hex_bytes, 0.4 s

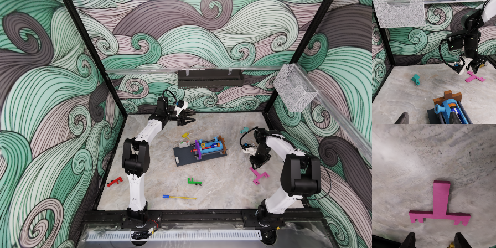R 390 831 366, 4 98 -18, 84 6 54, 40. L 28 624 568, 100 7 -3, -3 5 -100, 42. Camera 905, -2 77 64, 100 2 0

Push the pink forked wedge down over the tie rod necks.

7B380D83D7B777C8349058008008008008008008F0
